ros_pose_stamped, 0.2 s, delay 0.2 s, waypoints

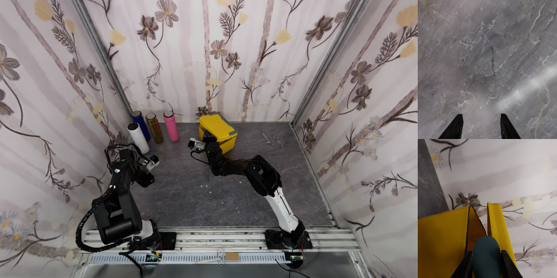R 513 69 157, 98 22 -1, 5 -22 98, 32. L 270 362 78, 28 -20 -94, -58 -82 0, 41. Camera -131 62 897, 63 -1 -77, -1 -100 1
right_pose: {position: {x: 0.5129, y: 0.0690, z: 0.1573}, orientation: {x: 0.503, y: 0.500, z: 0.596, w: 0.377}}
right_gripper: {position: 0.0316}
left_pose: {position: {x: 0.2699, y: 0.3618, z: 0.0783}, orientation: {x: 0.938, y: -0.298, z: 0.168, w: 0.053}}
left_gripper: {position: 0.0414}

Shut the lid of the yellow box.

right_pose: {position: {x: 0.5139, y: 0.0660, z: 0.1259}, orientation: {x: 0.442, y: 0.520, z: 0.581, w: 0.445}}
right_gripper: {position: 0.0215}
left_pose: {position: {x: 0.2704, y: 0.3612, z: 0.0792}, orientation: {x: 0.939, y: -0.296, z: 0.166, w: 0.051}}
